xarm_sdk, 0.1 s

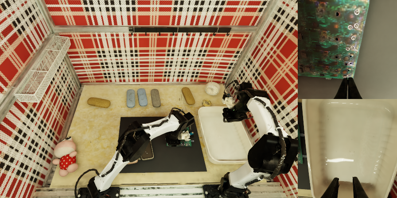R 314 -361 174, 16 2 -99, 9 -100 0, 20. L 253 -63 37, 0 5 -100, -100 -6 0, 3. Camera -128 80 895, 64 -3 -77, -2 -100 1
right.set_servo_cartesian([313.8, -360.8, 174.4, -179.9, -9.1, 5.3])
right.set_gripper_position(181)
left.set_servo_cartesian([252.8, -62.6, 37.5, -179.9, 2.8, -86.3])
left.set_gripper_position(32)

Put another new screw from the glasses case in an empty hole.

right.set_servo_cartesian([313.8, -360.6, 174.4, -179.8, -9.2, 5.3])
right.set_gripper_position(184)
left.set_servo_cartesian([250.7, -60.3, 29.6, -180.2, 3.6, -86.4])
left.set_gripper_position(0)
